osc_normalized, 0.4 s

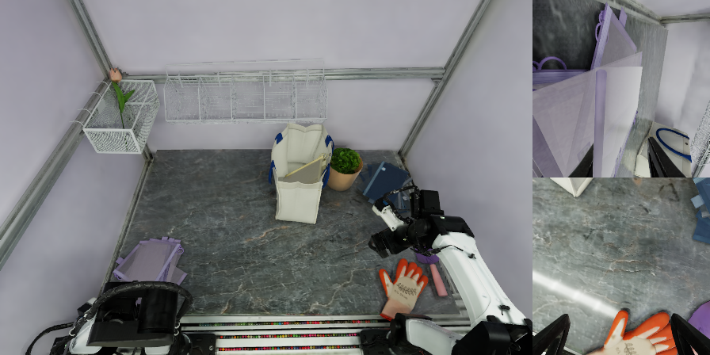R 255 -296 151, 37 18 -91, 42 -91 0, 95. L 140 443 77, 87 -1 -49, 49 -1 87, 41. Camera -109 70 900, 63 -2 -78, -2 -100 0

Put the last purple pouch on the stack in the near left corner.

[-0.002, 0.000, -0.001, 0.000, 0.004, 0.000, -0.99, -0.273, 0.000, 0.011, -0.004, 0.225, -0.001, 0.13]
